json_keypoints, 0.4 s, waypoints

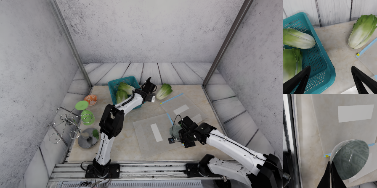R 156 -188 92, 19 14 -97, 96 17 21, 4. L 490 37 146, 68 -4 -74, -15 -98 -9, 95. Camera -134 73 878, 66 -1 -75, -1 -100 0
{"right": {"points": [133.6, -204.0, 209.1, 144.6, -189.8, 89.8, 167.9, -185.7, 94.9]}, "left": {"points": [408.6, 41.7, 234.0, 480.8, -19.6, 140.4, 498.5, 93.8, 150.8]}}

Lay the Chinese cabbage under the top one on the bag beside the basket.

{"right": {"points": [146.6, -148.0, 223.4, 165.8, -123.1, 107.2, 183.9, -117.1, 113.2]}, "left": {"points": [394.6, 90.8, 258.3, 469.6, 46.7, 157.4, 465.4, 161.7, 170.5]}}
